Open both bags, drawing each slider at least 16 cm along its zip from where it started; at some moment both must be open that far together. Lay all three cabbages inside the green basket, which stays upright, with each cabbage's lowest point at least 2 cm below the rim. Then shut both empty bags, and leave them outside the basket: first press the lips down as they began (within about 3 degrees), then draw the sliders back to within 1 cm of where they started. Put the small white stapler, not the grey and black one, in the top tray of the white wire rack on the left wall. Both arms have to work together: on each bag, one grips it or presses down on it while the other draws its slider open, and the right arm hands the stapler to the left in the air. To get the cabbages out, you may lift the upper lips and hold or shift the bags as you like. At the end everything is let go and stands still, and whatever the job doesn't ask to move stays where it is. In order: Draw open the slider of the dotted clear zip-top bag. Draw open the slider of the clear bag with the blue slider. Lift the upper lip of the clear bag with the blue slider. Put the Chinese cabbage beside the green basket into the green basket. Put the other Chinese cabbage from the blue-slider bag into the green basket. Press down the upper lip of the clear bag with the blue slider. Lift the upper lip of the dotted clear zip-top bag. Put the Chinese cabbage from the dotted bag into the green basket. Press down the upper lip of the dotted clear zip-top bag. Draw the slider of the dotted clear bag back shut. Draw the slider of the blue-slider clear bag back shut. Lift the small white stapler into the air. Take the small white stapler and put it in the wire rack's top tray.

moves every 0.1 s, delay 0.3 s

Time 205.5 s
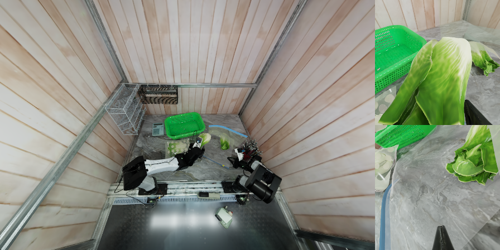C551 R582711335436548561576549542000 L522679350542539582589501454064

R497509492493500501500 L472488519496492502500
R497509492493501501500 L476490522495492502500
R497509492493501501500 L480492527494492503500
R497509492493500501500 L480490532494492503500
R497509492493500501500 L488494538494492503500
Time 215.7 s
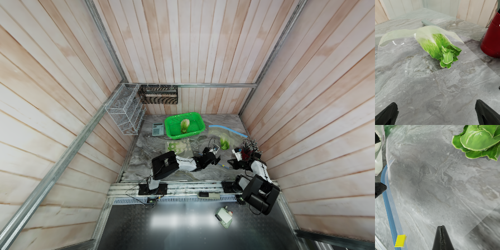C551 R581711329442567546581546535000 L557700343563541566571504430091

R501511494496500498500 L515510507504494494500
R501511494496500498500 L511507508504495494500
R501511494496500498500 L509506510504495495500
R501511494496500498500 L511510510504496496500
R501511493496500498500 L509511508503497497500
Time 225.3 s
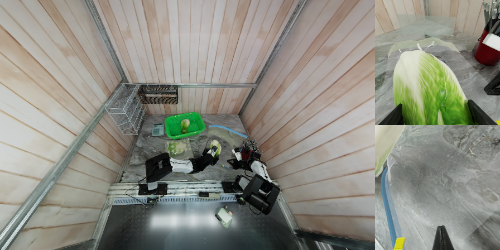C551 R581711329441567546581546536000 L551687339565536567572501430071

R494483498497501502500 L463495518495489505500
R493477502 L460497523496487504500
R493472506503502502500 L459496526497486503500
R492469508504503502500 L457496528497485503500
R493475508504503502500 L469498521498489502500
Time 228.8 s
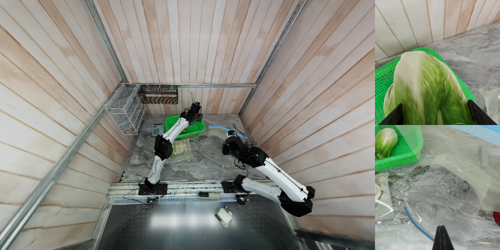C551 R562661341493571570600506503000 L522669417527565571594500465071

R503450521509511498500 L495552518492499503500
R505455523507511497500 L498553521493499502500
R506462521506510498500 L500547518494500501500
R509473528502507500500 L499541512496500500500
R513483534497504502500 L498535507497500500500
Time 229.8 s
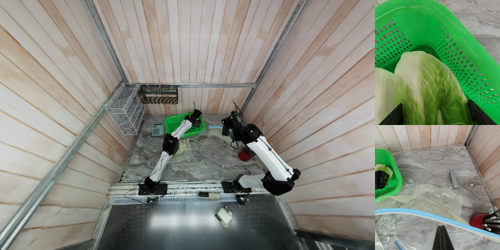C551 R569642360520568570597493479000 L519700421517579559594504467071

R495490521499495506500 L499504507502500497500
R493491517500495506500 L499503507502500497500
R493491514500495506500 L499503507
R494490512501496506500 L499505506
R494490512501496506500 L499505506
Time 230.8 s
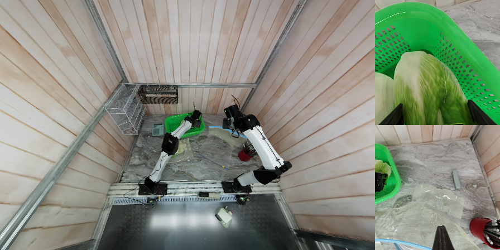C551 R571643370516576563598494483000 L520701422520576562594502467071

R493489505504497505500 L498503505
R494489505504497505500 L498503505
R494489505504498505500 L498503505
R494489505504498505500 L498503504
R495491505504499504500 L500504502
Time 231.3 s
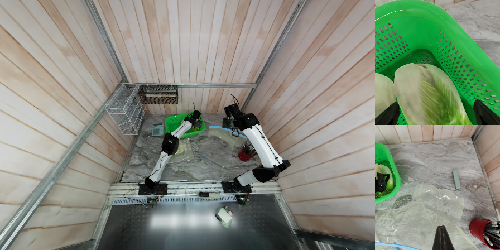C551 R571643371515577562598494484000 L520702422520576561594501467087

R497495504502499502500 L502507500
R499498503 L502507500
R499499502 L501507500
L501508500
L501506499
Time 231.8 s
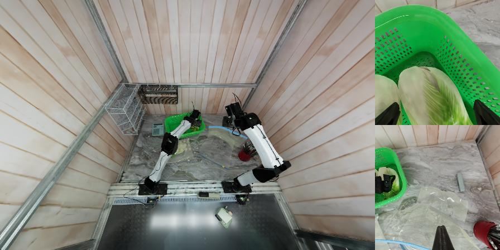C551 R570640372511575565599498485000 L519700423521576562594500467087

L501504499
hold
hold
hold
R501514496498501500500 L498486493
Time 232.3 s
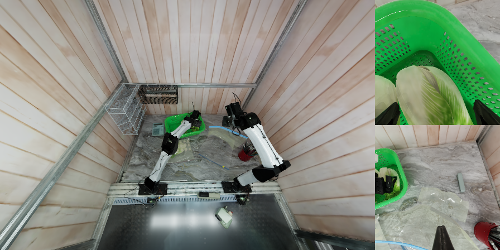C551 R569641373511575565599499485000 L519702423521576561594501467087

R501528493496501501500 L496473488
R501535490494501501500 L495465485
R498532484495501502500 L492452480
R494526481498502504500 L490439477
R494522480499502504500 L491438477503499499500
R488519474500502504500 L489445470508501500494
R485516469501502503500 L487457463511502503494
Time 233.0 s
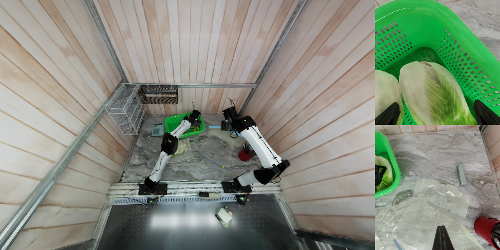C551 R570654370512580558599495485000 L518697421520577560594501467087

R485515467501502502500 L487466464513502504488
R489515468501504501500 L489465470515501502488
R493517470501505501500 L487469471514500501488
R494521470500506500500 L482476467511498501488
R499515478500506500500 L486477478509498501488
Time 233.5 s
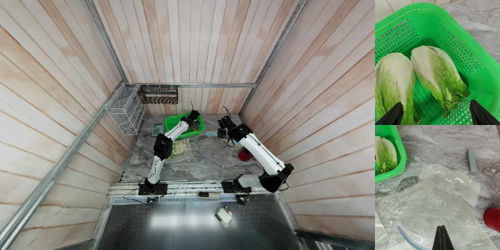C551 R562660360508582557599498489000 L514688408520576562593506463076

R501518482500506500500 L486479477509498501488
R502523482499505500500 L484482473509498501488
R500531478498504499500 L478489462507498503488
R500523483500504500500 L484484472507498501488
R501523486500504500500 L485481474508498500488
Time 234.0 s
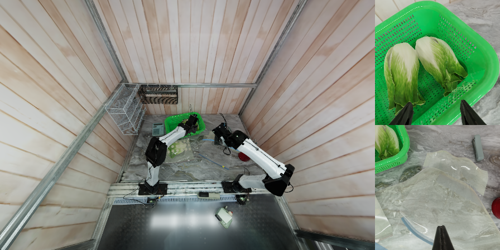C551 R558668351508583556599499487000 L510686396518572567592512463053

R501525488500504501500 L483485471508498501488
R501531486499504500500 L478492462506497503488
R502523489500503500500 L483489471506498502488
R503525494499503501500 L483488473506497501488
R504528497498503501500 L480490471506497501492
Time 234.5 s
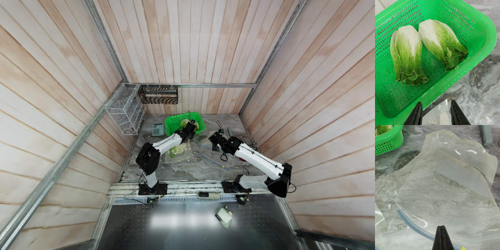C551 R555679345509585552599498487000 L504688382516570569591516462031

R505536497496503501500 L476495462505497503500
R504529497497502501500 L482493471505497502500
R504527499497502501500 L482492471505496501494
R503528500496501501500 L478496469505495502494
R505533500495501500500 L473500461504495503500
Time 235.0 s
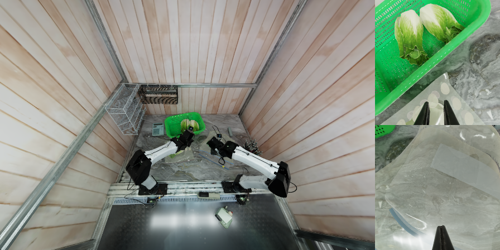C551 R555690343509586549599498486000 L498688369514569571589522461017

R505527498495500500500 L478497470504495502500
R505523499496499500500 L477497471504495502500
R505520501 L474501468503495503500
R507523501497499499500 L470506459503495505500
R506520498497499498500 L475503469502495504500
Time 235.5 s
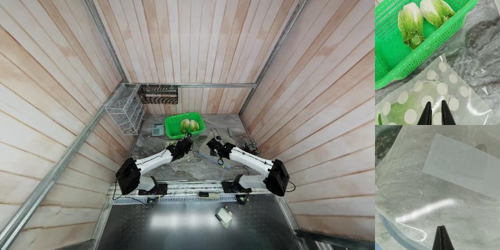C551 R556699344508588546599500484000 L494688356513566574589525461012

R505520499497499499500 L474504470503494504495
R506520500497499499500 L472507468503494505495
R508524501496500499500 L467511461503494506500
R507520498496499498500 L469517462504495506495
R506516495496499498500 L469523467505494506495
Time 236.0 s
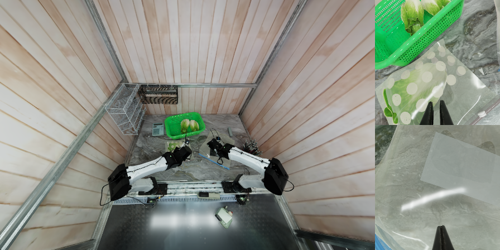C551 R556704346507589546599500484000 L490689344512565575588529461007

R507516491495499497500 L470528471505494507500
R506502492494499497500 L474530476506495506500
R505487494494500497500 L478530480508496505500
R503474495494500497500 L479534483508496505504
R503475496496500498500 L484523490508496503500
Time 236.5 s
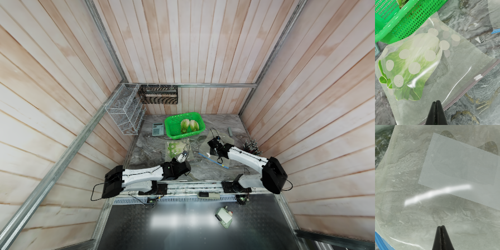C551 R556706349506588547599502484000 L484698328510564576584536459000

R502474495496500497500 L487508498507495499500
R501475493494500496500 L491496504506494497500
R499472495495500496500 L491494505506495498500
R488478499493494500500 L490495504505496499500
R478489498490488504500 L490496504505497500500
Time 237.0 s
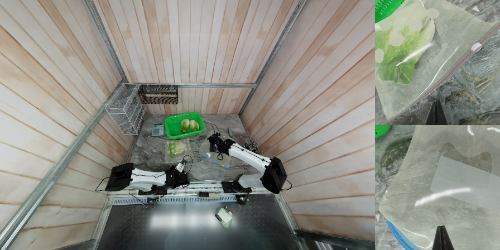C551 R555695351506589546599502484000 L481709321507562578581542459000

R482498495490489503500 L491497503504497501500
R475502497489487505500 L493498502502498501500
R469504499489485506500 L496498501
R470503501491486507500 L497500500
R466503502491485508500
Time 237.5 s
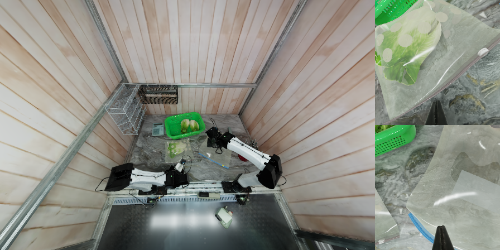C551 R547686354497590543599507492000 L480708322506558581584542464000

R463501503491484510500
R466500504492485509500
R464501504492484510500
R462501504492483510500
R465500504493485509500
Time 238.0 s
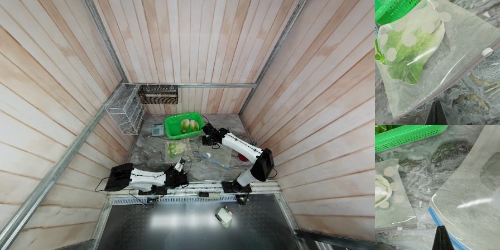C551 R533687358482593532598516507000 L479708323505558581583543465000

R463500504492484510500
R461500503491483511500
R466500502492485510500
R465501501491484510500
R464501500490483510500
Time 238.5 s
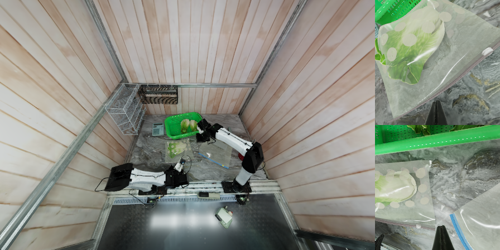C551 R517686363465591521592530524000 L479708323505558581583543465000

R467500501491485509500
R466503498490484510500
R465505494488482510500
R471504493490485508500
R469507491490489505500
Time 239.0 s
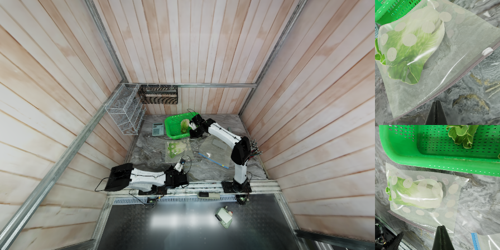C551 R503686368451587508582543537000 L479708323505558581583543465000

R468509486489493502500
R461510485489495501500
R458515480487497499500
R461520477486499498500
R465521479485500497500
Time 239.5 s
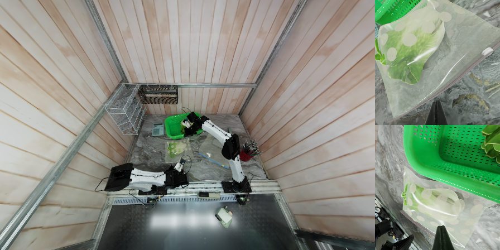C551 R491687372444583498574551544000 L479708323505558581583543465000

R480516482487501497500
R491522485489501497500
R501527484490501496500
R502524487492500497500
R500516490495500500500
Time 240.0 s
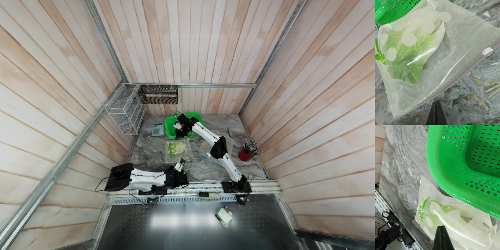C551 R474692369443582491572555542000 L479708323505558581583543465000

R498508493
R499508492
R499505491
R501508490
R503510489496499499500
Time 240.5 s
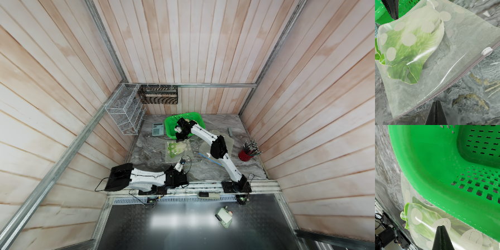C551 R475702368445583488574555538000 L479708322505558581583542465000

R506512487495499498500
R507515486495499497500
R508516485494499497500
R508515485494499496500
R508515485493499495500
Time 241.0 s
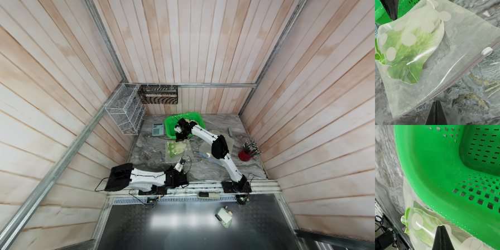C551 R474703369442581490572556540000 L479708322505558581583542465000

R508515485493499494500
R508515485493499494500
R508515485493499494500
R508515485493499495500
R507514486494499495500
R507514487494499495500
R507514487494500495500
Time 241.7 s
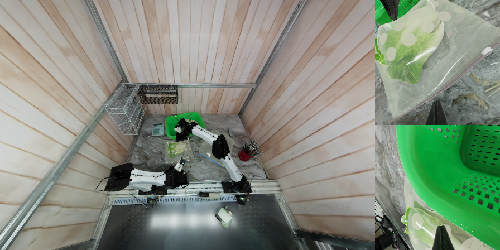C551 R474703369441580490571557540000 L479708322505558581583542465000

R507514488494500495500
R507513488494500494500
R506513490495500494500
R506513491495500494500
R506513492496500494500
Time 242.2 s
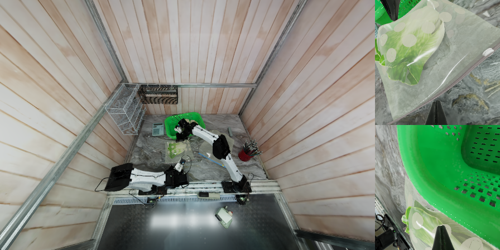C551 R474703368440580490571558540000 L479708322505558581583542465000

R505513493496500495500
R505513494497500495500
R505513494497500495500
R505513494497500495500
R505513494497500495500
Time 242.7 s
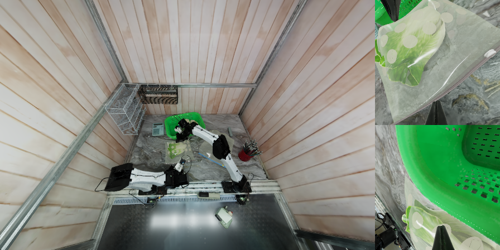C551 R475703367441580488571559539000 L479708322505558581583542465000

R505513494497500495500
R505513494497500495500
R505513494497500495500
R505513494497500495500
R505513494497500495500
R505513494497500495500 L499513501
R505513494497500495500 L499527502
R505513494497500495500 L497534506
R505513494497500495500 L497532510
R505513494497500495500 L500518518501499496500
R505513494497500495500 L501508523501500495500
R505513494497500495500 L503493519502503498500
R505513494497500495500 L505481512503506502500
